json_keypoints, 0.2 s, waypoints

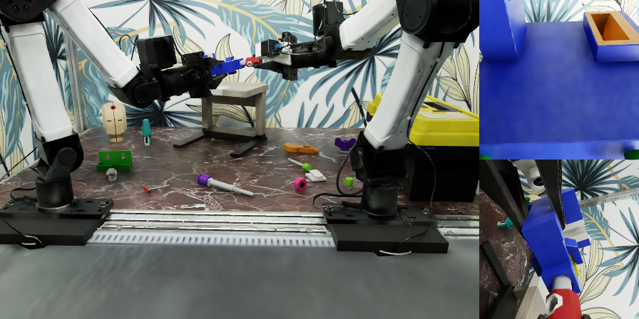R 302 -80 277, 42 90 -15, 29 3 96, 22. L 296 11 260, 78 -61 12, 0 19 98, 26. Camera -658 -73 354, 95 4 -32, 4 -100 0
{"right": {"points": [251.9, -187.5, 295.7, 295.7, -80.5, 257.3, 308.0, -79.4, 297.4]}, "left": {"points": [202.6, 84.8, 245.9, 296.4, 15.6, 282.7, 296.3, 6.7, 237.6]}}

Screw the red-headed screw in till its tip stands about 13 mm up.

{"right": {"points": [253.3, -183.6, 297.4, 293.4, -75.6, 258.7, 310.2, -76.3, 293.2]}, "left": {"points": [202.9, 85.7, 245.2, 295.3, 12.1, 269.0, 295.1, 8.3, 249.3]}}
